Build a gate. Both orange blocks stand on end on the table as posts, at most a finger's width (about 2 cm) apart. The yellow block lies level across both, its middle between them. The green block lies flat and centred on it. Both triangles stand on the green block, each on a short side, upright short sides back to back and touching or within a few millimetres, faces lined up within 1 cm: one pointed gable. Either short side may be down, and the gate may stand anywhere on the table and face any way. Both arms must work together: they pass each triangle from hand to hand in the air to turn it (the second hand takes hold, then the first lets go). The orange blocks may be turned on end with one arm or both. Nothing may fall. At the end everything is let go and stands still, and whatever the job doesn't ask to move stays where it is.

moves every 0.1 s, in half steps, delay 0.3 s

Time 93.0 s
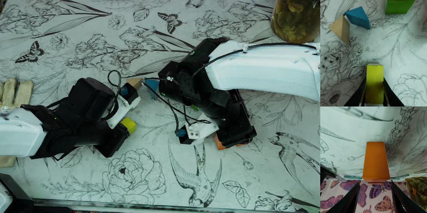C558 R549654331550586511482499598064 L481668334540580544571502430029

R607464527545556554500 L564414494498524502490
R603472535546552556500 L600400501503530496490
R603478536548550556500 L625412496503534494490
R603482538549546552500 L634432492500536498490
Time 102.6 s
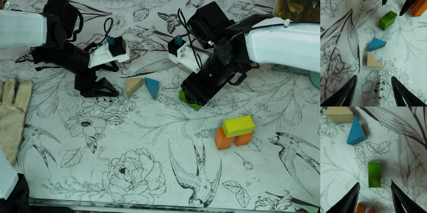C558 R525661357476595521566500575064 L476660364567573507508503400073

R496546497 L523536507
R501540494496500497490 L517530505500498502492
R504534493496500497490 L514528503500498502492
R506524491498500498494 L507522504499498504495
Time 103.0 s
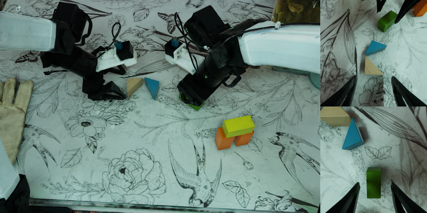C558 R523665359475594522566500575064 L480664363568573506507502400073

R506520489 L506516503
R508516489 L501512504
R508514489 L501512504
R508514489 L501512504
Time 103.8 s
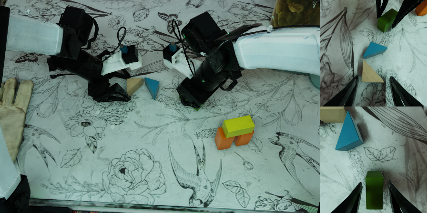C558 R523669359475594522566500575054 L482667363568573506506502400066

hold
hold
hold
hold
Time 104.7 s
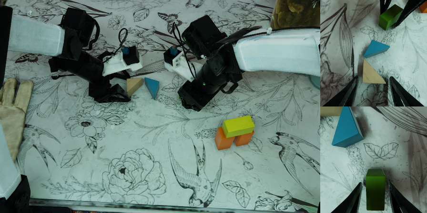C558 R523670358476595521566500575054 L482668364567574507507502400066

R504492493496498499490 L502496500500500500489
R505484487494496497490 L502498500500500500489
R515462474491482494490 L500498500
R524440462487466491490 L498498498498500500490
R534402443487438493490 L497490485492502500490
R539370434490418500490 L495482473485502503490
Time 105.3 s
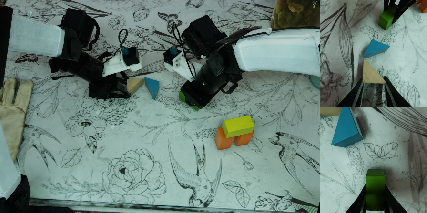C558 R524670358476595521566500575029 L482668363567574507508502400041

R548350424495406507490 L500444449466506497490
R556348411498400512490 L503410431451508492490
R564372402504400513490 L528362428445512481490
R567394397508402514490 L550328430445514471490
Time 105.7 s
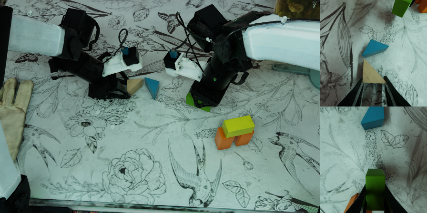C558 R528659351478597508543502590029 L482668362566575504507498400041

R566440403508418514490 L576316435450516464490
R566482405504432511490 L592320436455516461490
R550516422495454507490 L597356440462516464490
R531526447493472505490 L596390445465514469490
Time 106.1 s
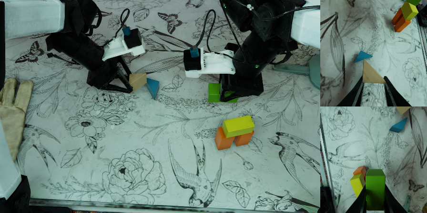C558 R537639341471596503501498600029 L487651357570569485502476403041

R510514471495486507490 L574442453472512478490
R501500482496494507490 L554478466476508485490
R498488491498498508490 L527492479483504491490
R497486493500498508490 L512490492489500492490
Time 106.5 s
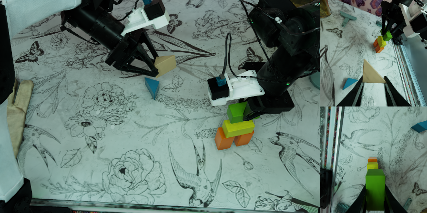C558 R545642332472596496481499598029 L500631351577556471489467406041

R497486493500498508490 L505488497491498492490
R497486493500498508490 L502490498493498493490
R497488493498498508490 L502490498493500495490
R499492494 L502492498495500495490
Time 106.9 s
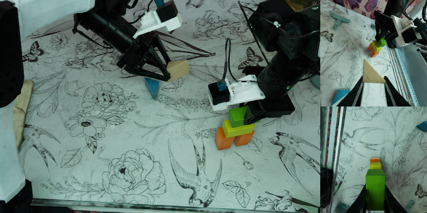C558 R546643330472596494480501598029 L507630347578551464484460410041

R499498494 L500494498495500495490
R501498494 L500494500
R501500496 L500496500
hold
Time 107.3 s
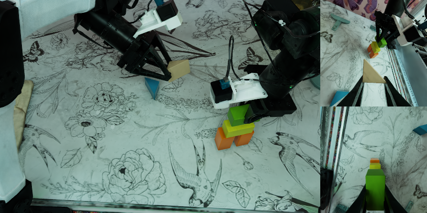C558 R545642330469595494479499598029 L507629347579549463484459410041

hold
hold
hold
hold
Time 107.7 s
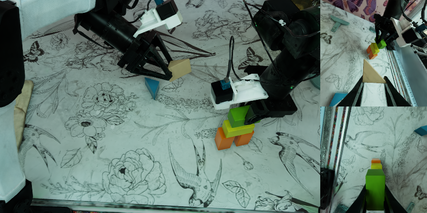C558 R545642329468595493478500598029 L507629347580547462483458411041

R499508504
R496514507502502502490
R496522509
R496528509
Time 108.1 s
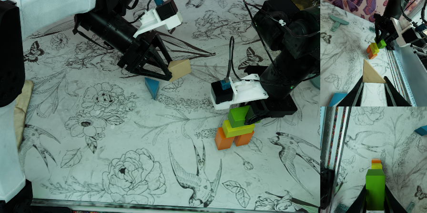C558 R545642329468595493478500598029 L507629346580547462483457411041

R494526509
R494524509500502500490
R495520507
R495518505
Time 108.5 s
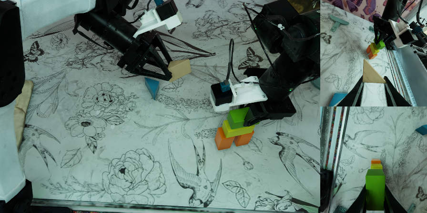C558 R545644330468594493479500598029 L507629346580547462483458411041

R495518503
R498516502
R497514504
R498514502
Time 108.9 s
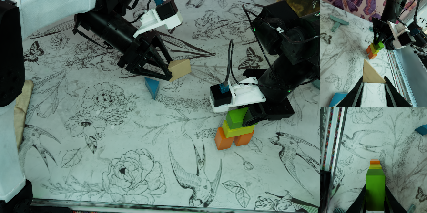C558 R545645330467594494479499598029 L507629346580547462482458411041

R498514502
R498512502
R500508502
hold
hold
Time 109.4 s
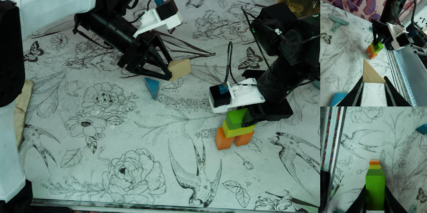C558 R545646330468594494479499598029 L507629346580547462482458411041

hold
hold
R500500498498498500537
R500500498498498500537
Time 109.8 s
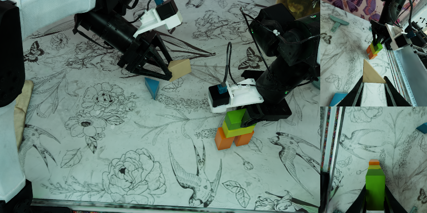C558 R545647331468594494480500598029 L507629346580547462482458411041

R500498498498498500523
R501496496
R507486495
R511476494498500500500
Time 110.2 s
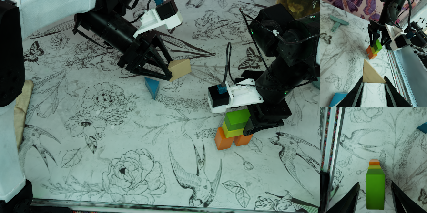C558 R545647331468594493480500598064 L507629346580547462482458411041

R509458498500496502500
R505440505505494505500
R492426519522482523500
R481420525537472540500
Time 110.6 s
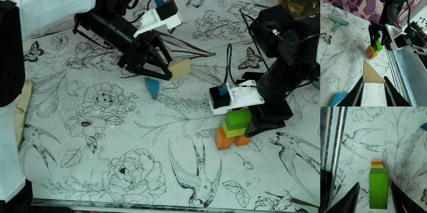C558 R546647329469595491480503598064 L507629346580547462482458411041

R461410543558464556493
R441400564574458570493
R425404573581454575491
R418412576585454576494
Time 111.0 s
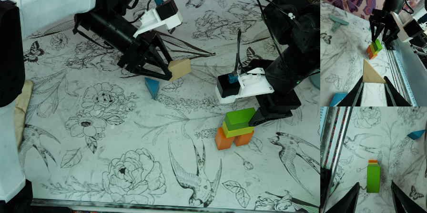C558 R545638333459591497475492596063 L507629346580547462482458411041

R417420569587452574494
R420420564592454573500
R426430553585458566500
R432440544580462560500
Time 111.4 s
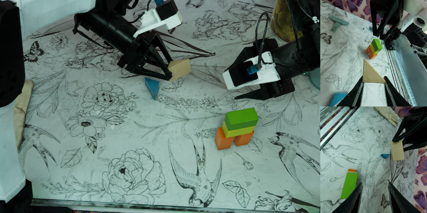C558 R536628342430571514468453582052 L507629346580547462482458411041

R445460532560470546500
R457482522544476537500
R470496508522484523500
R478506496508488514500
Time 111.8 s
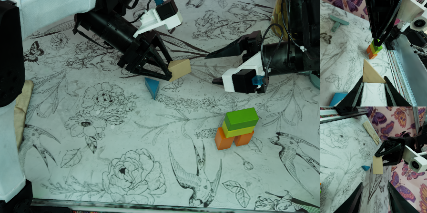C558 R526624348411541517475422557050 L507629346580547462483458411041

R485498493502492509500
R489494496503496507500
R493492496503498505500
R492494498
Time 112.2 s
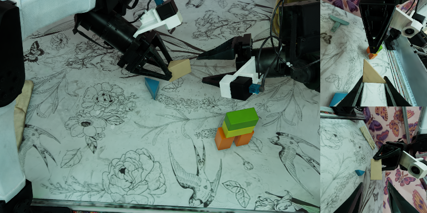C558 R522626350406531514479415549050 L507629346580547462483458411041

R494494499
R494492499
R494494499
R496496499
